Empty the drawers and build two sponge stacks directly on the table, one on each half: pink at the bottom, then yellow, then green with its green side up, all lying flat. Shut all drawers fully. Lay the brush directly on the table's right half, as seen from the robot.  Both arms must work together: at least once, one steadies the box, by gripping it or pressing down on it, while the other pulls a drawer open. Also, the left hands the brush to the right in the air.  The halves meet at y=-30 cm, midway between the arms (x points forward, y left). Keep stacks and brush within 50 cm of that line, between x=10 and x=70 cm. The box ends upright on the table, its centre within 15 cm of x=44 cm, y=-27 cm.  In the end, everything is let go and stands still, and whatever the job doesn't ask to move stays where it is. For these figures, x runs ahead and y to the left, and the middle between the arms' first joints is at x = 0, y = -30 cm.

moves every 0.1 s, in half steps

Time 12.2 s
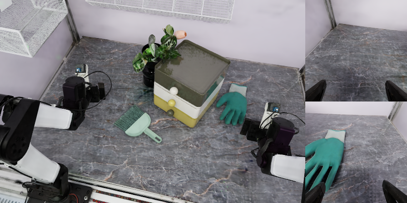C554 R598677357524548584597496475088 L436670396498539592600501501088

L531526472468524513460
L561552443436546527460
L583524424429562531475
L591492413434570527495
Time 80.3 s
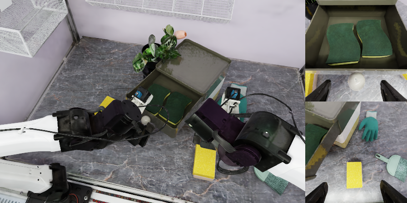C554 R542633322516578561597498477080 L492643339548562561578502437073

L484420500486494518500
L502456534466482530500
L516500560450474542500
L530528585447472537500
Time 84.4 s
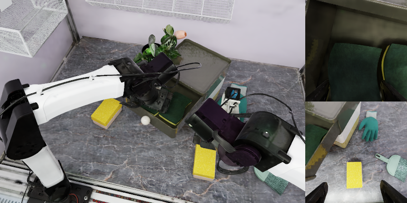C554 R542633322516578561597498477080 L500652361519588543590502457074

L494498501
L496498501
L496498499
hold
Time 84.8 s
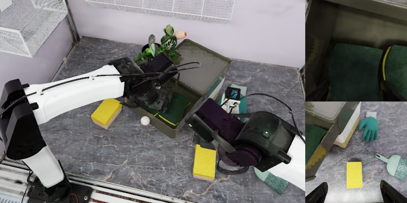C554 R542633322516578561597498477080 L500652362518588543591502459074

hold
hold
hold
hold
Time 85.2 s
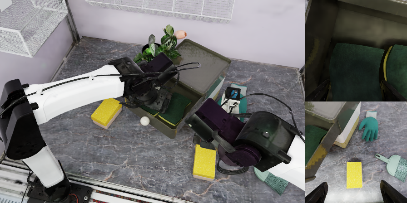C554 R542633322516578561597498477080 L500652361517589543591502459074

L502498502
L503498503
L503498503
L503498503
L502498502
L502498502
L502498502
L502498502
L502498502
L502498502502502500475
L502498502502502500475
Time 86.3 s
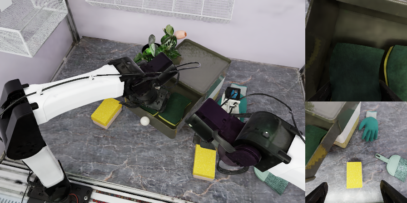C554 R542633322516578561597498477080 L499652361517589543591502459059

L502500502502502500487
L502500500500502500494
L490476492497500505494
L480454484492500512494
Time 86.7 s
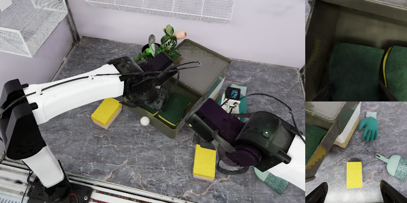C554 R542633322516578561597498477080 L500650362517588543591502458056

L475426481491500512504
L471420480489500515500
L462426476494502510500
L455434473497502505500
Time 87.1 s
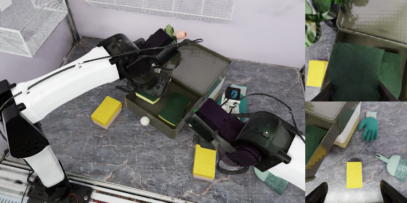C554 R542633322516578561597498477080 L499634362519587545591502458056

R474484529497514505500 L413464452497506505500
R447468557492526510500 L377476436500510502500
R418462597492538518500 L349494467500504500500
R408474618493544522500 L351510512498500500500
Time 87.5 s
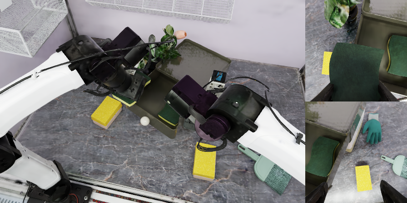C554 R532628334520580557594500467080 L479629357518586547591503459056

R417500622493544522500 L372524570503492497500
R421514623493542524500 L396538602509492494500
R439530602492536520500 L431576584510496490500
R456538584494530518500 L457602563511500487500
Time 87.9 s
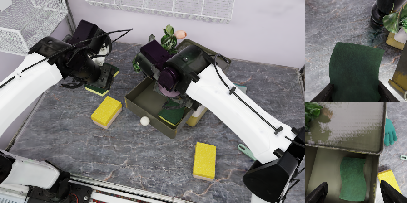C554 R518631355523582552586508450080 L457639371510586550596505473056

R479544550492522510500 L488632529510508490500
R493544530492518508500 L505642521508510490500
R505550513488516503500 L507632511506508490500
R508554508486514501500 L503618505502506491500
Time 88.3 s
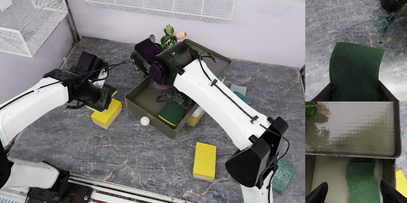C554 R517637360525584548582508443080 L452665371509588546596505471056

R513560503485512497500 L508582508504504491500
R516568500482512494500 L513558513505504493500
R511554502485510497500 L514546507503504493500
R505536503490508500500 L509548496499504494500
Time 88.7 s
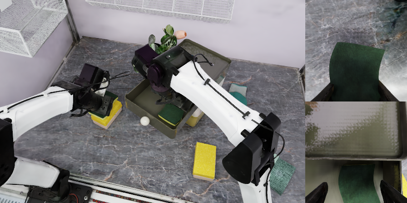C554 R519644360530586542580502440080 L452675371510588547596505471056

R502522502494506501500 L506540490495504495500
R502514502497504503500 L506528490495504495500
R502514502497504503500 L509512496497504495500
R502514502497504503500 L509510494499504494500
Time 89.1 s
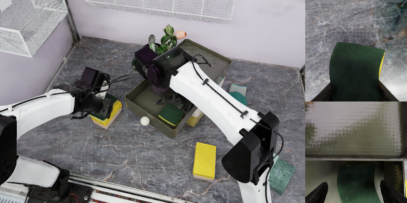C554 R519645360530586540579501439080 L452678371510588547596505471056

R502510502 L508512492497504495500
R500508502 L508512490495504495500
R500506502 L506510490
L505508493
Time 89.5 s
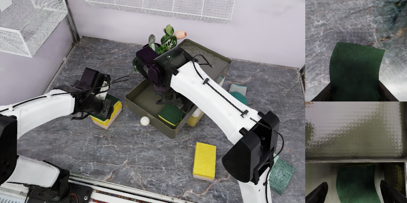C554 R519646360529587539578502438080 L453678371512588546595502469056

L501506496
L499504496
hold
hold
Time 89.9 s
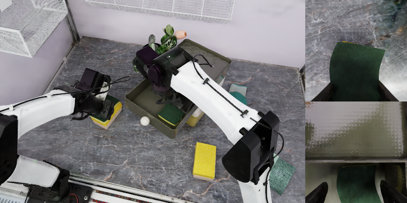C554 R519646360529587539578502438080 L453679370513588545595502469055

hold
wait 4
R495500497500498498500 L500500500500498502525
R491502496498496498500 L500500500500498502525
R491506498 L500500498500500502516
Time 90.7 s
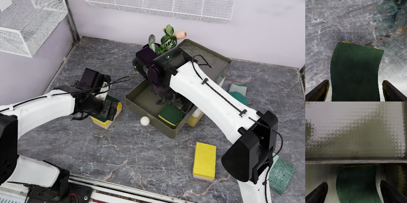C554 R519647360530587539578501438080 L453679370513588545595502469079

R496508499497498497500
R498508500 L495488489497500503500
R498510500497498497500 L492476481491500504500
R496514501495498497500 L491448479491500504500
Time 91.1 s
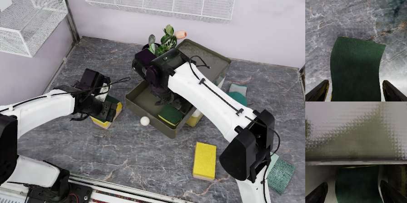C554 R519649361531587537578499438080 L452679368512590541595502469079

R494518499495498495500 L497418488495502503500
R494516499495498497500 L509382504505512497500
R496508499 L514366509510522491500
R496498499 L515344513516530488500
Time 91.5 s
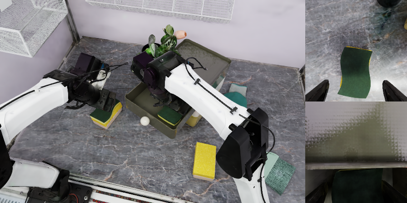C554 R518652361533588535578496438080 L454662371515588545594502465079

R495496497 L513330513521532485500
R495496497 L509338512526528486500
R497496497 L508356506527522486500
R497496497 L505412497516516490500
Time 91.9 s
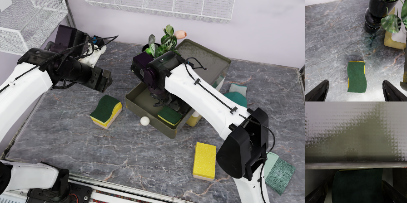C554 R518652361533588535578496438080 L455638376526579555589501455079

R498496498 L505454493507512494500
R498496498 L504480491502508498500
R500496498 L503484493502506498500
R500496500 L503482497503504497500
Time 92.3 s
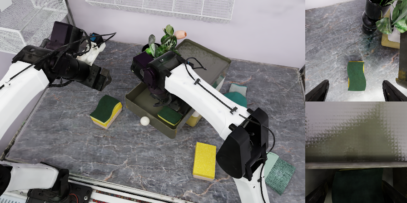C554 R518652361532588535578496438080 L455636375528579554588501453080

L504480499505504495500
R500496500 L502480500505502497500
R500496500 L500484500
R500496500 L500488500
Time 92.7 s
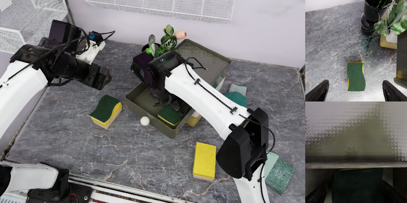C554 R518652361532588535579496438080 L455634374530578555588501452080

L500494500
hold
hold
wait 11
R500498500500500500469 L500500500500500500481
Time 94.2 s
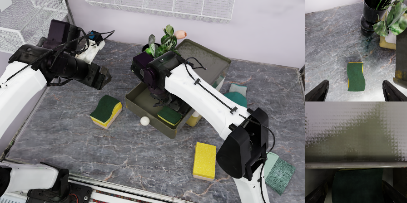C554 R518652361532588535579496438073 L455634374530578555587501451075

R500498500500500500469 L500500500500500500481
R500498500502500500483 L500500500500500500489
R498498500502500500491
R498468500505500503491
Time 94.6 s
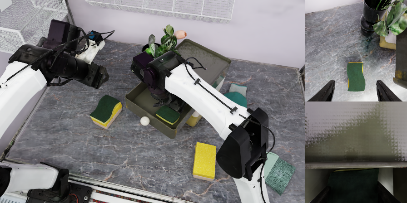C554 R518652361532588536579496438060 L455634374530578555587501451061

R500438498510500508491
R497408497518500514490 L534488488511500495500
R498396490520500516490 L568476476522500489500
R507396476517482512490 L602474444531508483500
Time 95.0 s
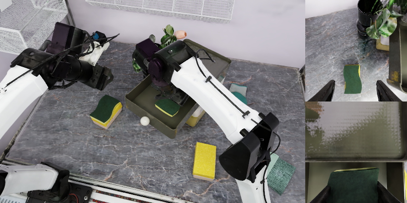C554 R517638362525586544579508439059 L462631371534573559586502448061

R516402461513464505490 L610478426530510479500
R547440426500448492490 L600492416525504476500
R566474403492438483490 L592500417521496475500
R570518396492438481490 L584524419514492480500
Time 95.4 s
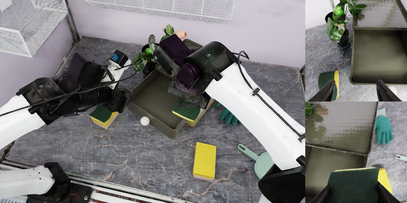C554 R528627348517586549590506457059 L481630353549562562578500437061

R564542405497440486490 L580540420509490486500
R541584439503456495490 L562546432506490492500
R521612466509470502490 L546546440508492498500
R501646496508482506490 L522530472506490499500
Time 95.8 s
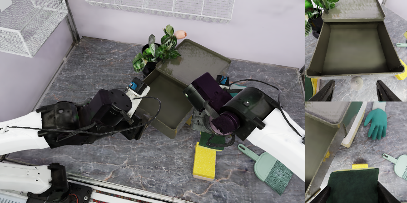C554 R540641332512586549597500477059 L493636338554559560574500433061

R492666510508490506490 L505518497504488499500
R494658510503494505490 L498510511504488499500
R498644502500496502490 L496510509502490502500
R494600508503498505490 L497512507502492502500
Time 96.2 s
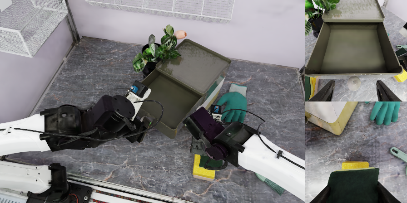C554 R543666328514588545598495480059 L493636338553557563576500435061

R489570515508498506490 L497514505501494504500
R489554513505500505490 L499514504
R497558505500500502490 L498512502
R500548500 L500508500
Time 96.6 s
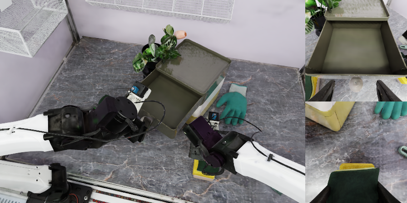C554 R543674328512587547598497480059 L493638339551557565578501438061

R500534500
R497520505
R497516505
R498518502
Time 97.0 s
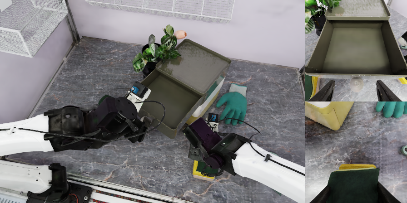C554 R543677329512587547598497480059 L492638339550557565579501438061

R500516498
R500512498
R500504498
hold
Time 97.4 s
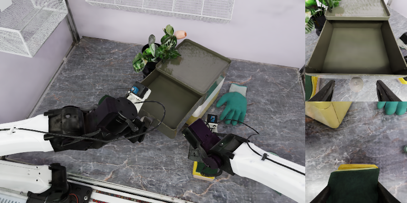C554 R543678328512588546598497480059 L492638339550557565578501438061

hold
hold
R502502500498500498522 L509510504503502493500
R502500500498500498522 L520520508505502487500
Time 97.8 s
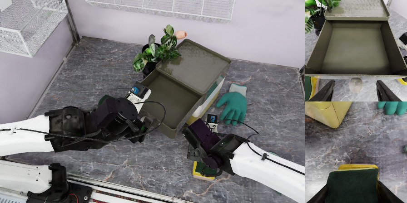C554 R543679328512588546598497480072 L493640339551557565578501438061

R502500500498500498515 L527530518507502486500
L533522527511504485500
R505486495497500497500 L547502543513506485500
R508476490495500495500 L556492555515506484500
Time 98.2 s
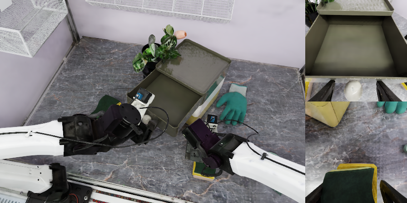C554 R543679328513588545598495480080 L497646343553553566578500438061

R511460485492500494500 L568484575513506487500
R511448485494500493500 L575484587514504489500
R509430488 L579484595512504491500
R508416490 L582474596512504489500
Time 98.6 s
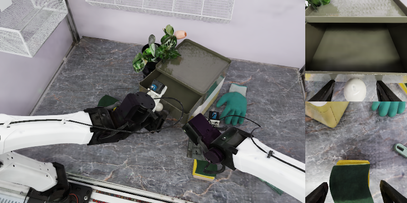C554 R544672327515589542598493481080 L506651356552552568579502439061

R499408504505500503500 L575468587509506488500
R492408512510500506500 L567468579508506490500
R495438507507500505500 L556468565506506490500
R500466500 L548470557506504492500
